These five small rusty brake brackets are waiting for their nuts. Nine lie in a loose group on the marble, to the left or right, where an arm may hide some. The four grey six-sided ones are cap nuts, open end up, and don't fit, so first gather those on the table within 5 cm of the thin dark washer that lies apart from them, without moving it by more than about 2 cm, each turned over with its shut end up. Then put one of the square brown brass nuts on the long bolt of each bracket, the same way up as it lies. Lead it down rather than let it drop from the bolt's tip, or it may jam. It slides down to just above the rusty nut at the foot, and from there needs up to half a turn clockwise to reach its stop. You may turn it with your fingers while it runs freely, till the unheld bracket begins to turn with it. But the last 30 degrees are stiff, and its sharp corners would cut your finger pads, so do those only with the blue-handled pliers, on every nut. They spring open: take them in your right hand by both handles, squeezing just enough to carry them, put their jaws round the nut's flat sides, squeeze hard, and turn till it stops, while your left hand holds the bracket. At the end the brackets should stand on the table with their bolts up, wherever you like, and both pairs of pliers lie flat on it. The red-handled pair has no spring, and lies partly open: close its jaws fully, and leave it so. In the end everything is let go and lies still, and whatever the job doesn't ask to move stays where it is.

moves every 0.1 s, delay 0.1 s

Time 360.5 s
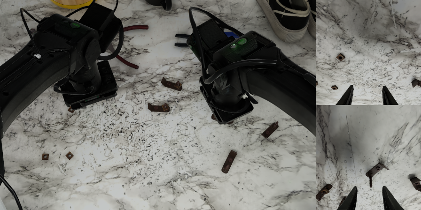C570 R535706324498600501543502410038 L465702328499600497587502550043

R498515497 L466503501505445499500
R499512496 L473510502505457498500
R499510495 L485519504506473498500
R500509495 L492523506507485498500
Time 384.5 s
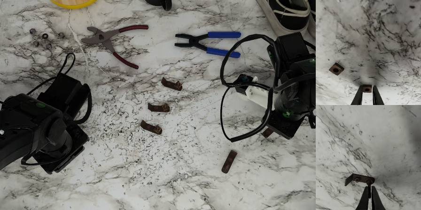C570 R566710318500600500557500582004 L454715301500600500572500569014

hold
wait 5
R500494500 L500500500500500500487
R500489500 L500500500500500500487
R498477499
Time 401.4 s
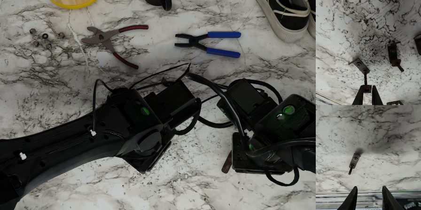C570 R549698294500600500600500495037 L499705302508600505563491577012

L500498500
L500499499
L501500499
hold
hold
hold
hold
hold
hold
L500500499
hold
hold
hold
hold
hold
hold
L501499500
L501499499
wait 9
L501499499
hold
hold
hold
hold
hold
L500502500500501501490
L499505499499501502490
L499506499
L498509499498501503490
L498512498498501504490
L497513498497501504490
L497515498497501504490
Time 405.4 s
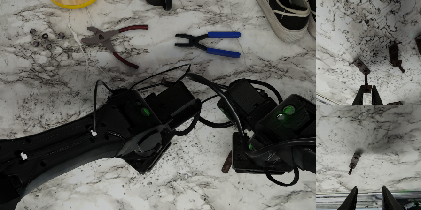C570 R549698294500600500600500495037 L499706301506600505563492577012

L496515498497500505490
L496515498497500505490
L496515498497500505490
L497513498497500504490
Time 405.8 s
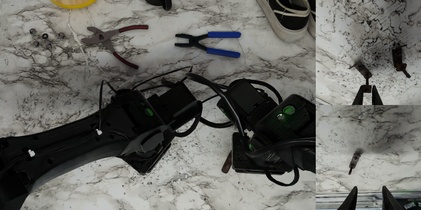C570 R549698294500600500600500495037 L499708301504600504563495577012

L498510498497500503490
L498509498498500502515
L498508498498500502515
L498508498498500502513
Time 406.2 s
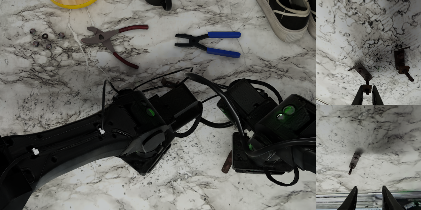C570 R549698294500600500600500495037 L499709301504600503563495577025

L498508498498500502500
L498507498498500502500
L499505499
L500504500
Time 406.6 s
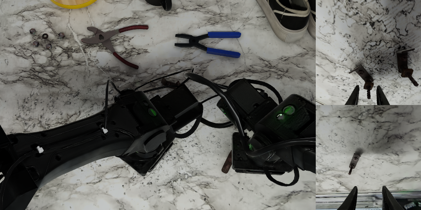C570 R549698294500600500600500495037 L498711301502600502563497577026

L501504500499500501500
L501503500
hold
L502499501
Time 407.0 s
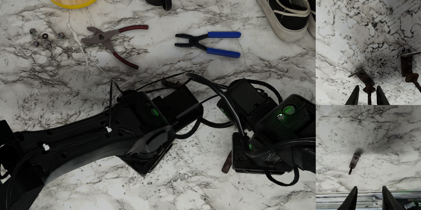C570 R549698294500600500600500495037 L498712300500600501563499577026

L502498501
L502498501
L502498501
L502498501
L502498501
L502498501
L501498501
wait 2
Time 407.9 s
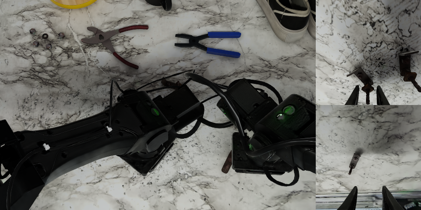C570 R549698294500600500600500495037 L498712301501600501563498577026

hold
L500500500499516500500
L500500500500532501500
L500500500500545501500
L499501500500552501500
L499501499500555502500
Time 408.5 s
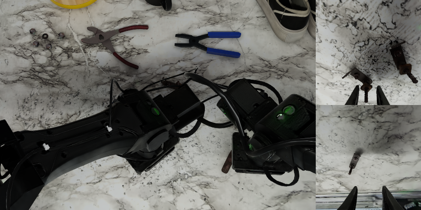C570 R549698294500600500600500495037 L499711301502600501585498553026

L499501499499557502500
L499501500499542501489
L499501500499527501489
L498501499500515500493
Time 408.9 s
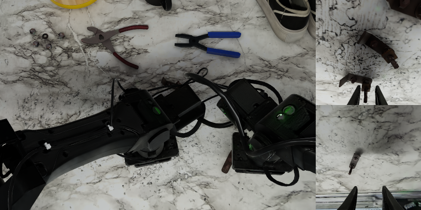C570 R549698294500600500600500495037 L499711301501600500599499514016

L499501500500508500500
L499501500500505500500
L499501500500503500500
hold
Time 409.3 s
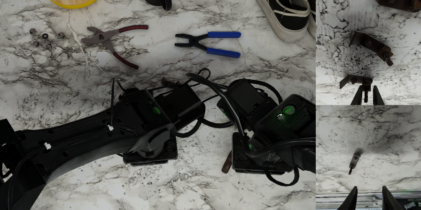C570 R549698294500600500600500495037 L499711301501600500600499507015

hold
hold
hold
L499502500500507500500
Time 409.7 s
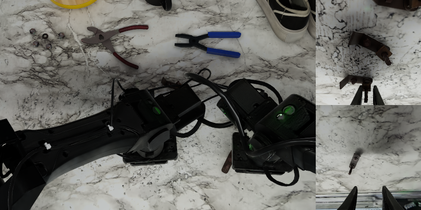C570 R549698294500600500600500495037 L499711301501600500600499506015

L499503500500515500500
L499503500500522500500
L500503500500526500500
L500502499500519500500
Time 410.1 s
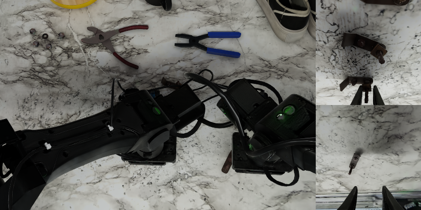C570 R549698294500600500600500495037 L499712301501600500599499489015

L500502499500512500500
L500502500500506500500
L500502500
L500502500
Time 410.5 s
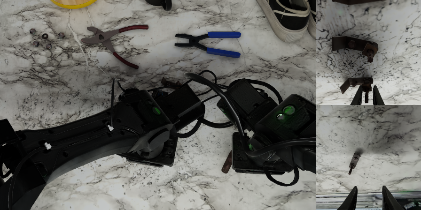C570 R549698294500600500600500495037 L499712301501600500598499479015

L500502500
L500502500
hold
hold
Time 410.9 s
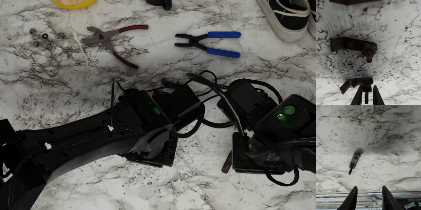C570 R549698294500600500600500495037 L499712301501600500598499479015

hold
L500502500500515501500
L500502500500530501500
L499501500500543501500
L499501500500549501500
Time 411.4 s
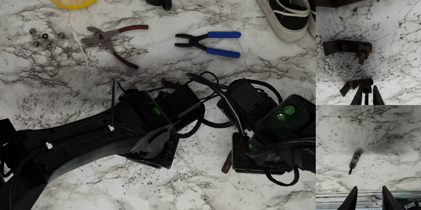C570 R549698294500600500600500495037 L499712301501600500591499459015

L499500500500537501500
L500500500500524501500
L500500500500512500500
L500500500500506500500
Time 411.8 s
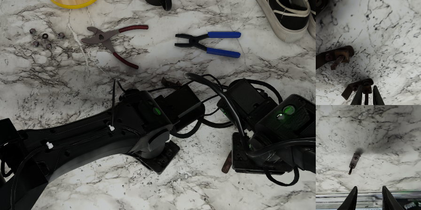C570 R549698294500600500600500495037 L499712301500600499575499434015

L500500500500503500500
hold
hold
hold
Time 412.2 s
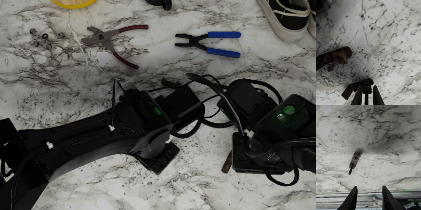C570 R549698294500600500600500495037 L499712301500600499573499432015

L500500500500500500506
L500500500500500500506
hold
hold
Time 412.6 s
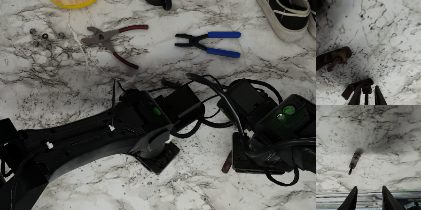C570 R549698294500600500600500495037 L499712301500600499573499432020

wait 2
L500495500
L500491500
L499479500
L500468500
L491461502501495499500
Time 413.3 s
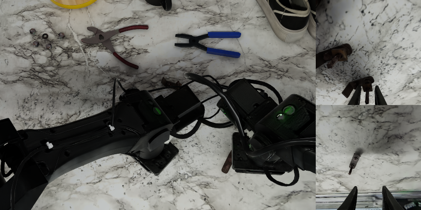C570 R549698294500600500600500495037 L498711300498600498573500432020

L480459502502491498500
R492501501 L454466500502482498524
R484501501 L434475500501474499524
R474508502 L418487497500468501513
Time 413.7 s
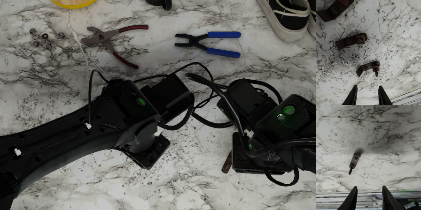C570 R548698294500600500600500495037 L488702301501600500581499442043

R467514503 L416491498500466501500
R474520504 L418493498501466500500
R482523505501503501500 L419493499502466500500
R490521505502503502500 L429498500503471499500
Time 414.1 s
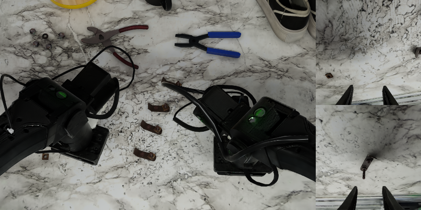C570 R540703294500600499600500496037 L459701301500600499597499476044

R495522502 L439503500503476500500
R497519499 L461514502505487499500
R498516499 L478522507508494499500
R498511499 L491522510509499499500
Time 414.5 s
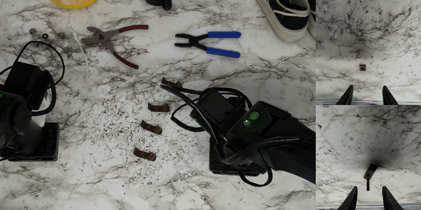C570 R539707295498600501600502495037 L442706300501600498600499500044

R499509498 L497519514510501499500
R500508497 L499511515508501499500
R501508496498501498500 L499507512505500500500
R502508496498501498500 L499505508502500500500
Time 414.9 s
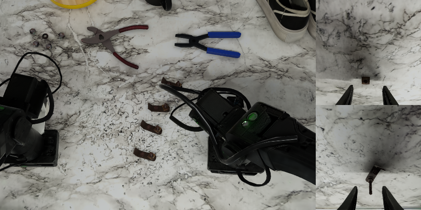C570 R538708296498600502600503494037 L442712301502600502600498499044

R502507495498500497500 L498504504501500501500
R502506496 L498504501500500501500
R501503497 L497504500499500501500
R502502499 L498503500
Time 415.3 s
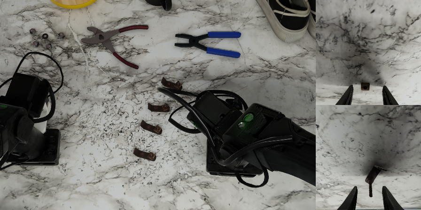C570 R538709295499600500600501494037 L442714301501600501600499499044

L498502501499500501500
L498500501
L498499502
L498498503
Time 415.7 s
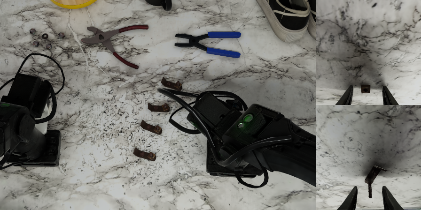C570 R539710295499600500600501494037 L442715301501600499600499498044

L498498503
L498498503
L498498503
L498498503
L498498503
R500500501500500500462 L498498503502499501469
R500500501500500500462 L498498503502499501469
R500500501500500500484 L498498503502499500483
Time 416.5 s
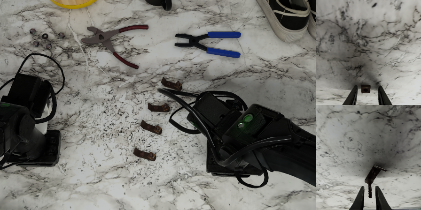C570 R539710295500600500600500494003 L442715301501600499600499498014

R499497500 L498498502
R498497500 L499498502
R498497500 L500498501
R497497500 L500498501
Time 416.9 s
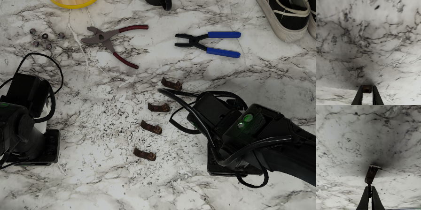C570 R539710295501600500600499494003 L442715301501600499600499499014

R497497500 L500498501
R497497500
R497497500
R497497500
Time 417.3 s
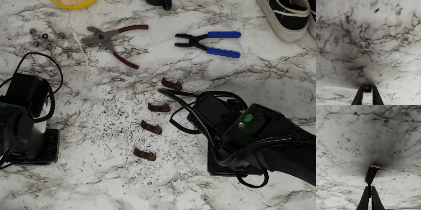C570 R539709295501600500600499494003 L442714301501600500600499499014

R497497500
R497497500
R497498500
R497498501
R498498501
R498498501
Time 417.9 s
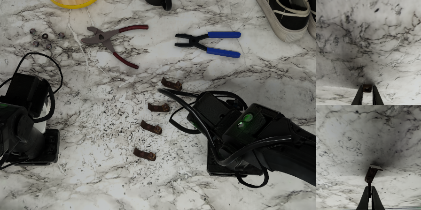C570 R539709295500600500600500494003 L442714301501600500600499499014

R499498501
R499498501
R499498501
R499498501
R499498501
R499498501
R499499501
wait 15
R500495500 L500500500500500500487
R501489500 L500500500500500501487
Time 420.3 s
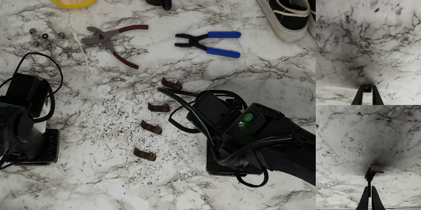C570 R538709295500600500600500494004 L442714301501600500600499499012

R499477500500499500497
R497466500500497500497
R488466498500484500497 L499496500
R481473493499471499497 L500491500
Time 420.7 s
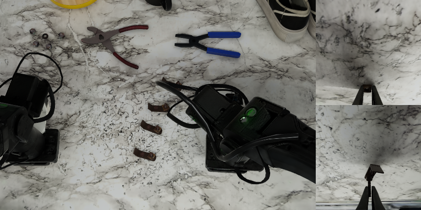C570 R536700296497600502600503497004 L441714301500600500600500499012

R469486488499451497497 L500479500
R460496487499438495497 L500469501
R454504488499430495497 L501465502500497500490
R452506490499426495497 L500467500499494500490
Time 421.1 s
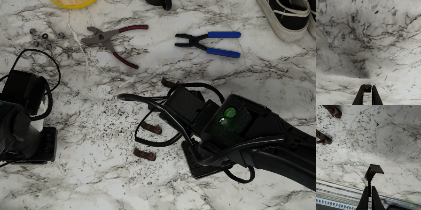C570 R522696293497600502588502548004 L441707302501600502600499499012

R451504492500424497497 L500478496497488500490
R450503492500422497497 L499487495497483500490
R451504491500422497497 L500492496498478500490
R452506491500422496496 L500493499499476499490
